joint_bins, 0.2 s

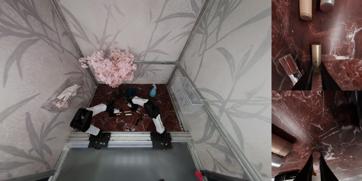R joints 45 124 90 -62 7 -9, 283 -50 17, 1 -15 -99, 81 -58 10, 17. L joints -18 88 42 -37 13 63, 226 189 16, 3 -25 -97, -99 -13 1, 19. Camera -131 -36 899, 64 -2 -77, -1 -100 2

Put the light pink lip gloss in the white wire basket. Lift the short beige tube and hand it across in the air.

128 128 128 128 128 128 28 128 128 128 128 128 128 30
